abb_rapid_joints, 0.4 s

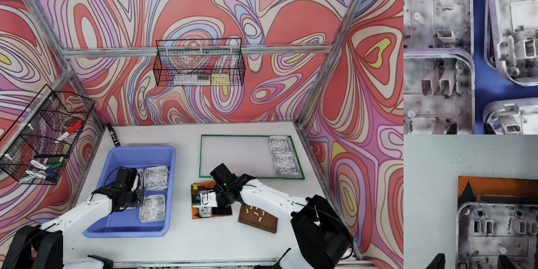R joints 38 89 53 -36 -18 -55, 225 -68 70, 6 42 -91, 99 7 10, 43. L joints -15 77 38 -26 -6 -12, 282 249 50, 42 0 -91, -1 -100 -1, 22. Camera -100 -44 873, 66 1 -75, -1 -100 -3
T_ROB_R: MoveAbsJ [37.7,89.0,53.4,-36.3,-17.6,-55.4], vmax, fine, tool0;
T_ROB_R: g_MoveTo 43.0;
T_ROB_L: MoveAbsJ [-14.6,77.0,37.9,-26.3,-6.2,-11.7], vmax, fine, tool0;
T_ROB_L: g_MoveTo 22.2;

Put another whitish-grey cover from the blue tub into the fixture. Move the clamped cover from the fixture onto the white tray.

T_ROB_R: MoveAbsJ [37.4,96.6,51.5,-34.1,-20.0,-54.7], vmax, fine, tool0;
T_ROB_R: g_MoveTo 38.6;
T_ROB_L: MoveAbsJ [-14.1,83.1,40.2,-24.9,-6.4,-11.2], vmax, fine, tool0;
T_ROB_L: g_MoveTo 0.0;
